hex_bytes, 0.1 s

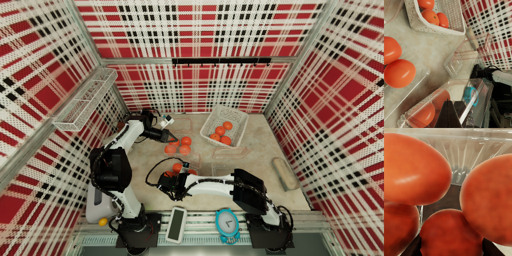R -65 764 227, -7 91 40, 96 17 -22, 61. L -93 591 402, 86 51 0, 45 -75 -48, 0. Camera 796, 0 77 64, 100 0 0

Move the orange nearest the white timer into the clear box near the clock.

84280175E80B8008056E4800800800800800800FFF
